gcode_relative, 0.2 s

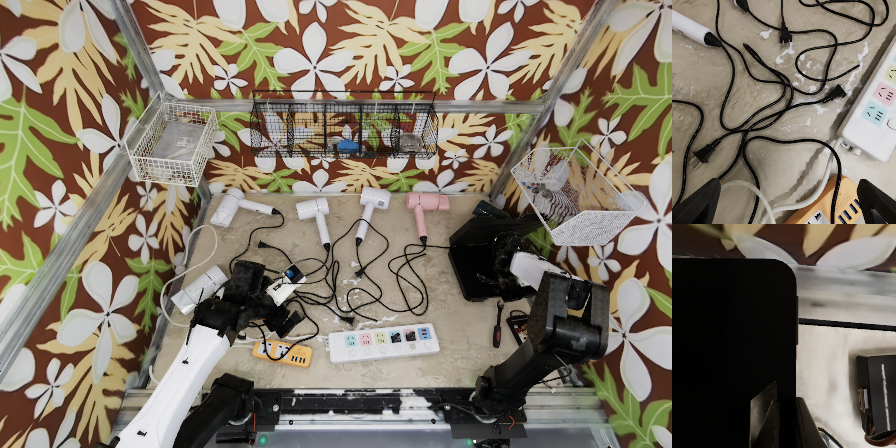R 294 -466 36, 3 -46 -88, -100 -8 1, 12. L 210 181 155, 39 -48 -78, -77 -64 1, 95. Camera -108 68 887, 62 -1 -78, -1 -100 0

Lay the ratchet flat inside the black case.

T1 G91 G1 X0.6 Y-0.2 Z0.5 A-0.1 B-0.7 C-0.2 S6.4
T2 G91 G1 X0.0 Y0.0 Z0.0 A0.0 B0.0 C0.0 S95.6
